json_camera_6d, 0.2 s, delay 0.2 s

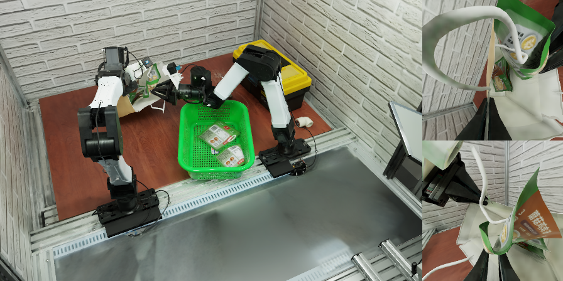R -214 -192 1351, -100 -7 4, 8 -67 74, 13. L -305 -222 1299, -5 -17 98, 55 82 17, 2. Camera 1025, 0 -70 -71
{"right": {"position": [-0.214, -0.192, 1.351], "rotation": [0.023, -0.743, -0.669, 0.079, -0.666, 0.742], "gripper": 0.013}, "left": {"position": [-0.305, -0.222, 1.299], "rotation": [0.836, -0.546, -0.052, 0.546, 0.820, 0.170], "gripper": 0.002}}

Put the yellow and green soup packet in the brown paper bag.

{"right": {"position": [-0.212, -0.190, 1.352], "rotation": [0.014, -0.743, -0.669, 0.080, -0.666, 0.742], "gripper": 0.064}, "left": {"position": [-0.305, -0.222, 1.299], "rotation": [0.836, -0.546, -0.052, 0.546, 0.820, 0.170], "gripper": 0.000}}
